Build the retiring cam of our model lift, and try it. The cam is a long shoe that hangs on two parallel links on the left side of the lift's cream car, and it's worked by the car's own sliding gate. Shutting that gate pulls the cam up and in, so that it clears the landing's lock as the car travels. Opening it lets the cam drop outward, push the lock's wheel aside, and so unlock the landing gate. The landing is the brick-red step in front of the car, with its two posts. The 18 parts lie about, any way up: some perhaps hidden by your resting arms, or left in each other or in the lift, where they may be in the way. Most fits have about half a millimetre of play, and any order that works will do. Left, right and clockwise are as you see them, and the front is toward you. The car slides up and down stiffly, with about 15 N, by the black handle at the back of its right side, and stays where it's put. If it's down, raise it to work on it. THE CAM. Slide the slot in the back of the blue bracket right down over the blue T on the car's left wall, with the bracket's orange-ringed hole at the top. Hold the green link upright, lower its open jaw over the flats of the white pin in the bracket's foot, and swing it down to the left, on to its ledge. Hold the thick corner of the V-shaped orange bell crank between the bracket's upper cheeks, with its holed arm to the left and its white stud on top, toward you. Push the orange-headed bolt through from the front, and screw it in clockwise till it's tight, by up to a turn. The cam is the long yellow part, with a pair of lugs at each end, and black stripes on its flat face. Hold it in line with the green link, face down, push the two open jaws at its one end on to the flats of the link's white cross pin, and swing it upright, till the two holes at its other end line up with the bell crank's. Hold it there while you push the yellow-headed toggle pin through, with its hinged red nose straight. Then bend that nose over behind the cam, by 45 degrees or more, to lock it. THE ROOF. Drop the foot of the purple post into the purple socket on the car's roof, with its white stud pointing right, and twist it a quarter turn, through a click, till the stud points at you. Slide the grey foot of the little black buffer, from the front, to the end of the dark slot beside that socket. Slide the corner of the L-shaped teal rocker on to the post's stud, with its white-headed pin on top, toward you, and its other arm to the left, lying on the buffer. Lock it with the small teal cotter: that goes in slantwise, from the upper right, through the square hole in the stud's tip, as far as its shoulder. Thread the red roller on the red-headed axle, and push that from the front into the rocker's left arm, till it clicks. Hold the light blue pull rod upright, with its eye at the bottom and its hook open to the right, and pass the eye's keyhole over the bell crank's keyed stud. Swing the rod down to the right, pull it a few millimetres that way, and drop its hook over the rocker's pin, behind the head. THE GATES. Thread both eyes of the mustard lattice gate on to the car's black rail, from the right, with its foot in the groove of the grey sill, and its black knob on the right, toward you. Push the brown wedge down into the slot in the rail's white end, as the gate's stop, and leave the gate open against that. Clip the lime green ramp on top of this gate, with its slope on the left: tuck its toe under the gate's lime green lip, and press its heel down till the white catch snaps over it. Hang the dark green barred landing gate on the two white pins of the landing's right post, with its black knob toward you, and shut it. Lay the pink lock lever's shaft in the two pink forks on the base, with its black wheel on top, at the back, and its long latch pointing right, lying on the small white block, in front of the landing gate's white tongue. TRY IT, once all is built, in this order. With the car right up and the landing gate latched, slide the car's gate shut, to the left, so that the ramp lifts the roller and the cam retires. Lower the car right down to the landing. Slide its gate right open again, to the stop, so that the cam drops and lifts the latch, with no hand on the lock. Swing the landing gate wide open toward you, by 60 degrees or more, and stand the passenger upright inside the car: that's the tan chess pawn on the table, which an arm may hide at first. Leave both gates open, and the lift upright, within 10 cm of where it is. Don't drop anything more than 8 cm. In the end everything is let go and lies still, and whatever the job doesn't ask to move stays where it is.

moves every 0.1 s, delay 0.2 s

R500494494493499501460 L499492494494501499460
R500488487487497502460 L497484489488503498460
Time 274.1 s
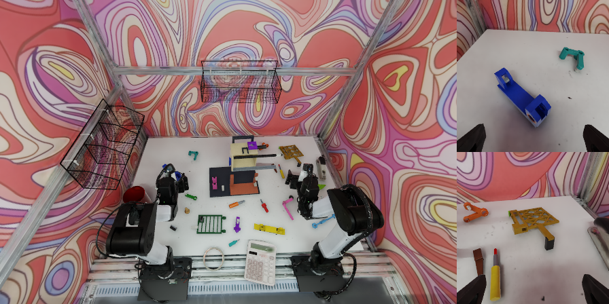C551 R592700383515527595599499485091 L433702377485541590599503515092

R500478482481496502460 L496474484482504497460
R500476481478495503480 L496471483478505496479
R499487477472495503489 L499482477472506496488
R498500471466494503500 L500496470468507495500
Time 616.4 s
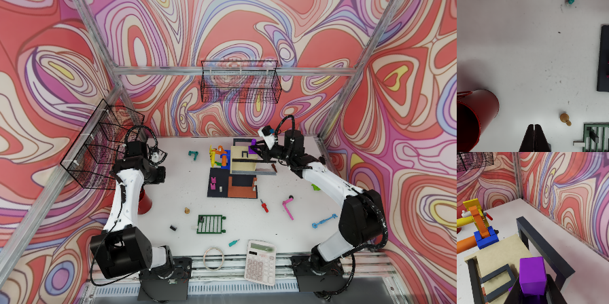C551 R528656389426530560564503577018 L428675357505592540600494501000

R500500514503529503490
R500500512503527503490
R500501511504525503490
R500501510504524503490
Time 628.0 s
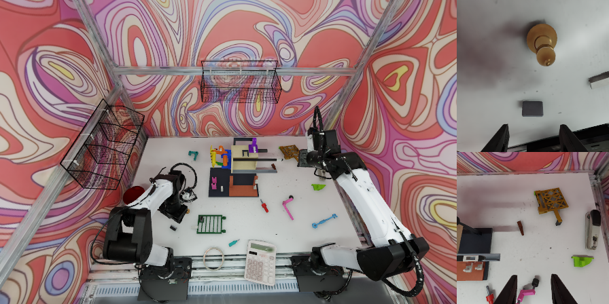C551 R581654370501575566600499499031 L442711325492598481588498453047

R525535481484500501500 L496501493497502502500
R517539481484498501500 L497501493497502502500
R510536484486497502500 L497501493497502502500
R507527488489497502500 L498501493497501501500
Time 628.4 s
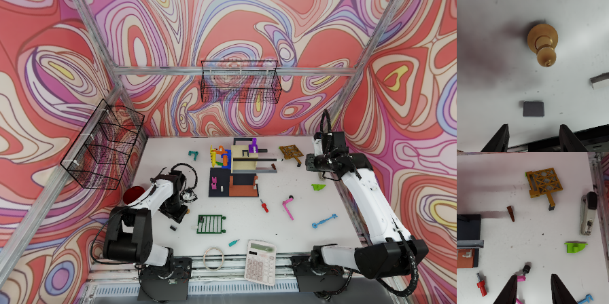C551 R589663365502583555600500497031 L442711325491598481588499452047

R506519492492497502500 L499500494
R504517493493498502500 L499500495
R503517494493498502500 L499500497
R502517495493498502500 L500500498
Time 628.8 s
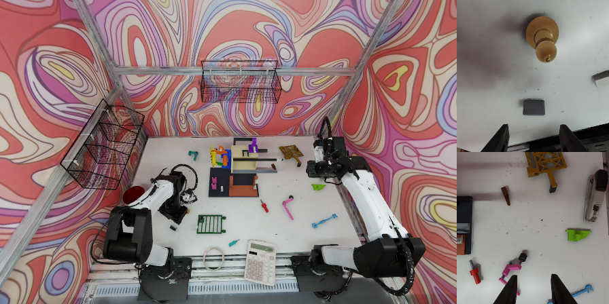C551 R590668362499587549600501499031 L441711324490597480587499451047

R503516495493499502500
R503516496493499502500
R503517495493499502500
R503518495493499502500
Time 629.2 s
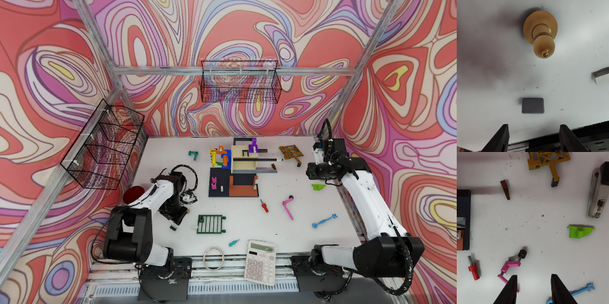C551 R591671361497588547600503500031 L441711323490597478587498451047

R502515496494499502500
R502511498495499501500
R501509500496500501500
R502508500496500501500
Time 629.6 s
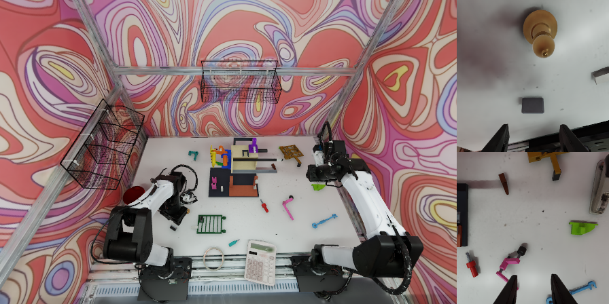C551 R591673360496589545600504501031 L441711323490597478587498451047

R502508500496500501500
R502508500496500501500
R501508500496500501500
R500506499497500501500
R500502499
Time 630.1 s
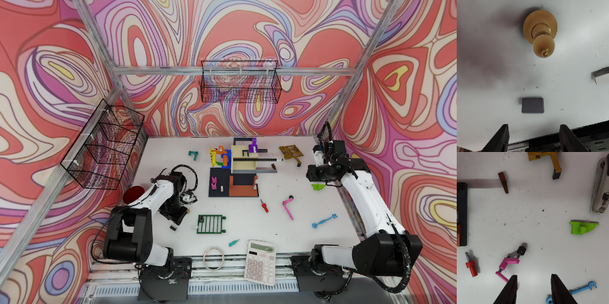C551 R592675360496590543600504501031 L441711323490597478587498451047

hold
hold
hold
hold
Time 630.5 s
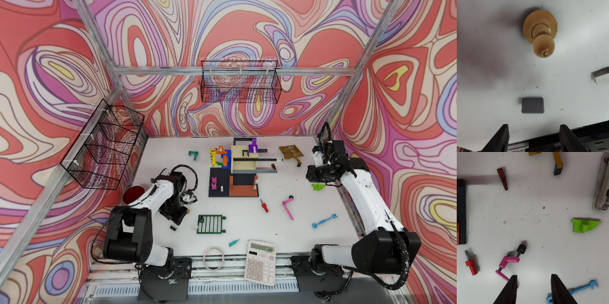C551 R592676360495591541600505501031 L441711323490597478587498451047

hold
L498507498
L497513497
L498514498
L498514502
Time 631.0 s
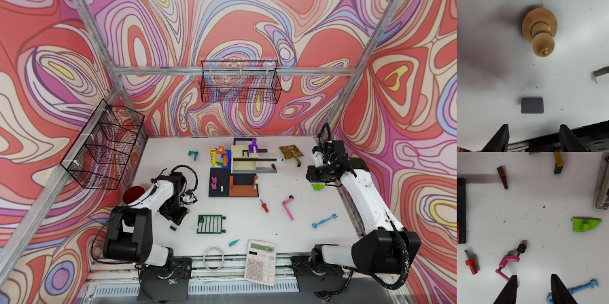C551 R592676359495591541600505501031 L441713321490597477587498451047

L498512505504501499500
L498512505504501499500
L498511505504502499500
L499510506504502499500
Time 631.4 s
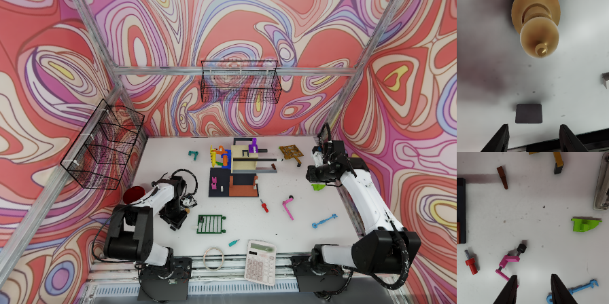C551 R592676359495591541600505501031 L440717320490597476587497451047

L499510506503501500500
L499510505
L499508505
L499505505
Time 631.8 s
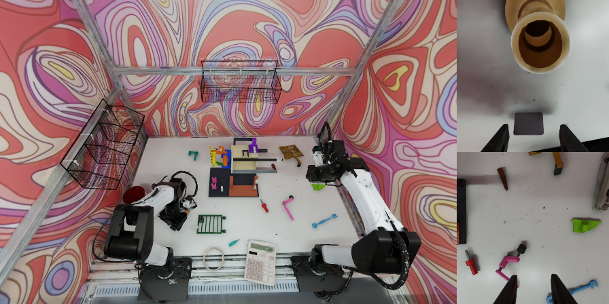C551 R592675360495591541600505501031 L440719320490597477587497451047

L499502506503501500500
L499501506
L499501505
L498501504
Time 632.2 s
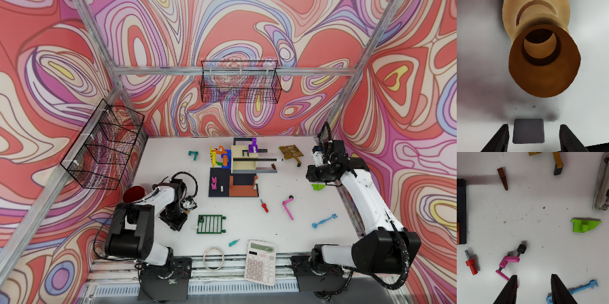C551 R592675360495591541600505501031 L440720320490597478587498450047

L498500503
L499500501
hold
hold
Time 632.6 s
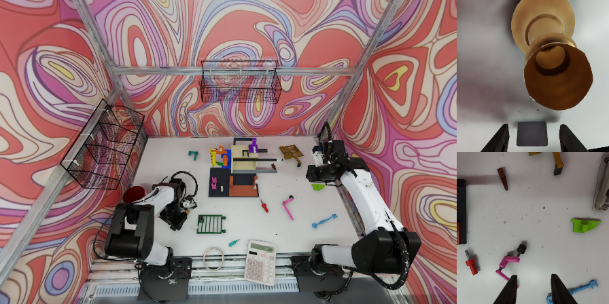C551 R592675360495591541600505501031 L440720321490597479587498450047

hold
L500500500500500500460
L500500500500500500460
L500500500500500500472
L500500500500500500473
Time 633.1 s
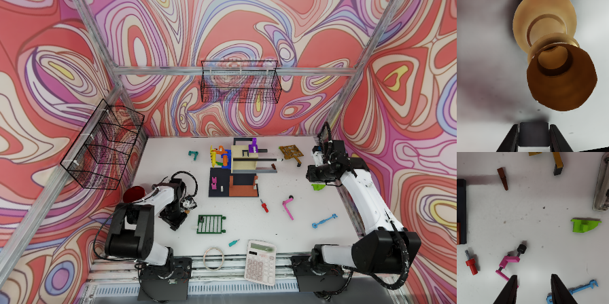C551 R592675360495591541600505501031 L440720321490597479587499450027

L500500500500500500473
L500500500500500500473
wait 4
R494501497504495498500 L500489500
R488501494509489497500 L500478500
R482502491513484495500 L506472501499496499490
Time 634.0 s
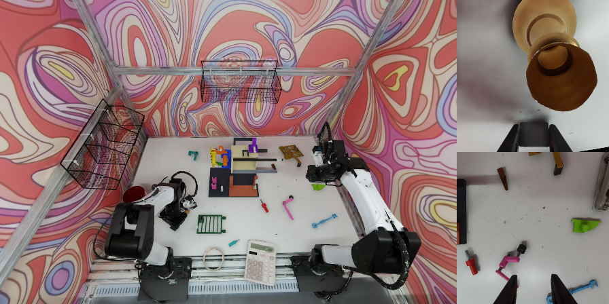C551 R592675360495591542600505501031 L440720321490597479587498450027

R477500489516481495500 L512469504499493498490
R475498492518479494500 L523473503496486496490
R475498494519478494500 L532478499493481495490
R475499495519478494500 L539480497490476493490
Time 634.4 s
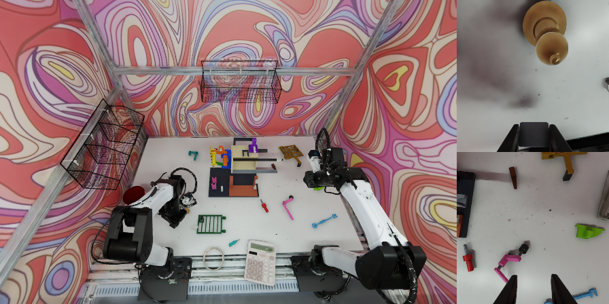C551 R587677356492586551599499517031 L442713323490597479588499453027

R475499495519478495500 L541482496489473493490
R474498496520478495500 L542481497489471492490
R474498495520478495500 L543480497489471492490
R473497495520478495500 L543480498488471492490
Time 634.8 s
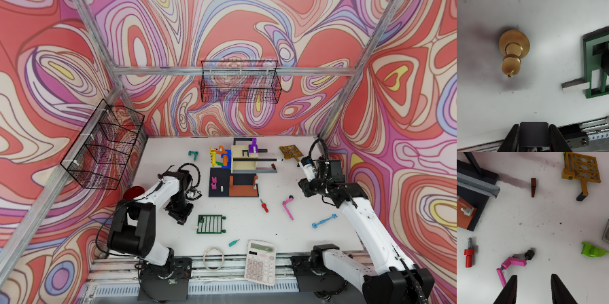C551 R580678352485577562593489536031 L452709324501596472595491471027

R474497495520478495500 L543480498488471493490
R473497494520478495500 L543480498488471493490
R473498494520478495500 L544479498488471493490
R473497493520477495500 L545479498487471492490
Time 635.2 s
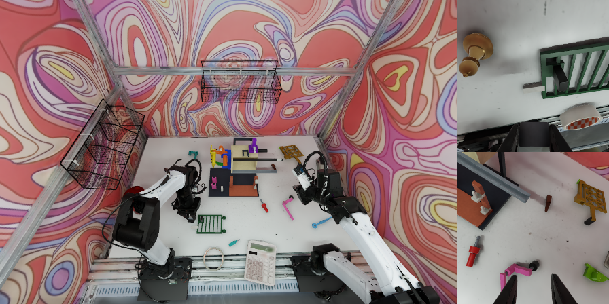C551 R573678350475567570583477552031 L464705324514593466598483495027

R473497493520477495500 L545478499487471492490
R473497492521477495500 L545478500487470492490
R471497491521477495500 L546478500487470492490
R472497491521477495500 L546478502487471492490
